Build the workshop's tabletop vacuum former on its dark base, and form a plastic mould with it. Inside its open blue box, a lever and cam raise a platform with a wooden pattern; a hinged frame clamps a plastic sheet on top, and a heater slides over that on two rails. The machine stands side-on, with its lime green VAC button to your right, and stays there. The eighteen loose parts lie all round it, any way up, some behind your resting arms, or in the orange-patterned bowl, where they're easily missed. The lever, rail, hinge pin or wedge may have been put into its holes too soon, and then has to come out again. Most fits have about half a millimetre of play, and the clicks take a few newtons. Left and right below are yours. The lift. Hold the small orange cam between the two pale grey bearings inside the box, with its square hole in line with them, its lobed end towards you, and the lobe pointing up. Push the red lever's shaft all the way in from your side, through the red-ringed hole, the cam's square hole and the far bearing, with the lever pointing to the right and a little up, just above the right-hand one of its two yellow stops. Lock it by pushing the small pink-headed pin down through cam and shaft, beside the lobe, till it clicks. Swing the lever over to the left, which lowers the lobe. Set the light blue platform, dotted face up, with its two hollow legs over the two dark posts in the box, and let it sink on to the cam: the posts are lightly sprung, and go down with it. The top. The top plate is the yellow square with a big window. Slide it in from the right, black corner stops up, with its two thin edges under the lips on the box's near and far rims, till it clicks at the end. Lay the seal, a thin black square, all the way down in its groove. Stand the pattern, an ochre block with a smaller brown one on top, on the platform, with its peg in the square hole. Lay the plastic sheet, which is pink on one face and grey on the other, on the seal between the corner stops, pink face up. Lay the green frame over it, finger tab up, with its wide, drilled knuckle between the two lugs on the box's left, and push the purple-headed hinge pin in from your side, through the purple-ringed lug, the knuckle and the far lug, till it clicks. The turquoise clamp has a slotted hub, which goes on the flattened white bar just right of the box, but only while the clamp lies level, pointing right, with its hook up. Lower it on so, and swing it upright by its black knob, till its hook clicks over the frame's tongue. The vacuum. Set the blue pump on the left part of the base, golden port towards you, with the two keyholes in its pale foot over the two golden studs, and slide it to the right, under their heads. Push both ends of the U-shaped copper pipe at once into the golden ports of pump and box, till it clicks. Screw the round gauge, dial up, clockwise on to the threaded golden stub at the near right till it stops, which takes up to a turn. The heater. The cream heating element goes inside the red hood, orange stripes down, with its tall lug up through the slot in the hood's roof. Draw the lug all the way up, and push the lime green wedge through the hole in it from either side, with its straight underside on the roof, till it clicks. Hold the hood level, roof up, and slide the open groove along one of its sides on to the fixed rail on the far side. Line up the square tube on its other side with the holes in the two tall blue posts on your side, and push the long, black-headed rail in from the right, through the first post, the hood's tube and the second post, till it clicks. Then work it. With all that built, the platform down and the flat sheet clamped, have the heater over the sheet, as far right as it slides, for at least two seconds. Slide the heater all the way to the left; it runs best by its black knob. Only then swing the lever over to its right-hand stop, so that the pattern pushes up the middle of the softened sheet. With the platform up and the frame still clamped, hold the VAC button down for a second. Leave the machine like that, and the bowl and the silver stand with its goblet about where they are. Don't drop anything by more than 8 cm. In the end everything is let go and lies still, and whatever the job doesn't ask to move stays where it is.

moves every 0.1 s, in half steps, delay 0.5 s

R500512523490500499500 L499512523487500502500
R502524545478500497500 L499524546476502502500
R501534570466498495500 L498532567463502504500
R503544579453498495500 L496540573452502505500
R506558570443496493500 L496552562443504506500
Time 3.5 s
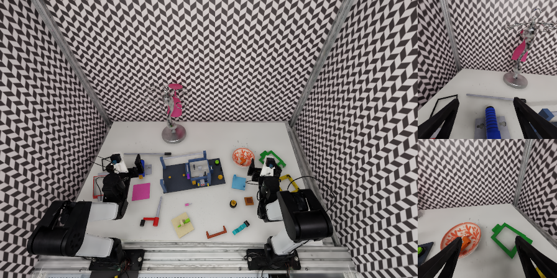C551 R564686374518512598598502482091 L409679372488505599599499512090

R506564557437496493500 L496562549437506506500
R508564539432494496500 L495564532433506505500
R508560526432494496500 L497562520431506504500
R509550510431494498500 L496552505432508502500
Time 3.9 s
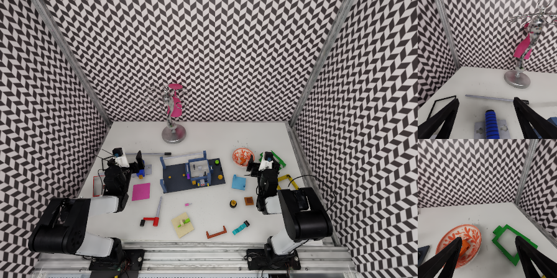C551 R563686381518519597598500482091 L409680379488514598599500512090

R508544496430494499500 L496546492432508502500
R509532480430494499500 L493540477430506499500
R509522467430494501500 L495532465430506499500
R509512450429494503500 L496522450431506498500
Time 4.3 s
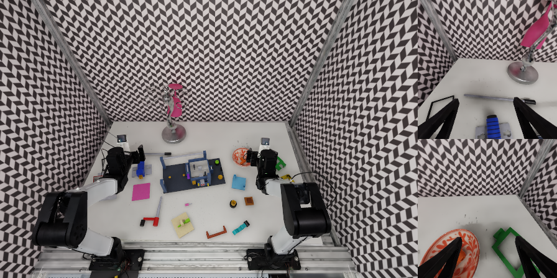C551 R564690393518541589598493484091 L408682389488537592599504511090

R507506437429494503500 L496516437429508497500
R504496419428494505500 L497508421430506495500
R505488406428496507500 L497500410430506495500
R501480397432496508500 L500494401432506494500
